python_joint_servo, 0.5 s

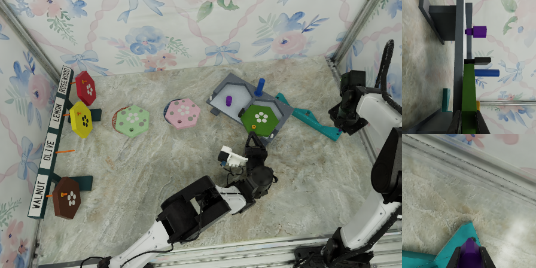R joints -13 112 82 -44 19 49, 397 -461 71, 15 -38 -91, -92 -40 2, 19. L joints -63 146 83 65 -59 -88, 380 -136 86, 100 -9 0, 0 0 100, 15. Camera 3 52 853, 47 -2 -88, -9 -100 -2
right.servo_j([-0.233, 1.958, 1.426, -0.767, 0.333, 0.863])
right.gripper.move(0.019)
left.servo_j([-1.093, 2.542, 1.449, 1.132, -1.029, -1.540])
left.gripper.move(0.015)

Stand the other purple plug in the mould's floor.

right.gripper.move(0.000)
left.servo_j([-1.117, 2.497, 1.370, 1.146, -1.069, -1.535])
left.gripper.move(0.000)
